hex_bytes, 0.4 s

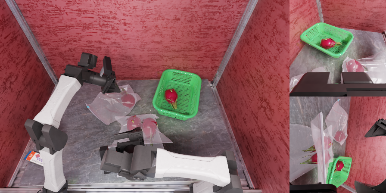R -13 616 299, -15 57 81, -12 -82 55, 73. L -127 617 545, 83 52 19, 23 -1 -97, 0. Camera 886, 1 77 64, 100 -1 0

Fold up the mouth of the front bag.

8008008008008008000478067FF803800800800FFF
